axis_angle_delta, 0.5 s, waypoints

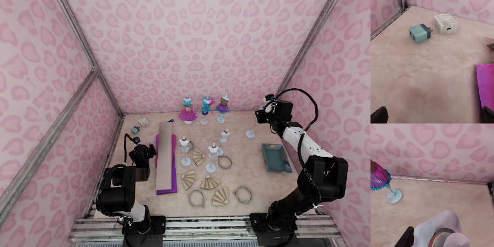R 501 -333 233, 86 6 -50, 7 -100 -1, 35. L 385 358 74, 84 26 -46, 34 -94 8, 93. Camera -105 90 878, 64 1 -77, -2 -100 -2

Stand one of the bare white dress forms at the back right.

right position: 11.7 -7.9 -0.7; rotation: -0.06 -0.17 -0.98 13.3; gripper: 3.0
left position: 0.0 0.0 0.0
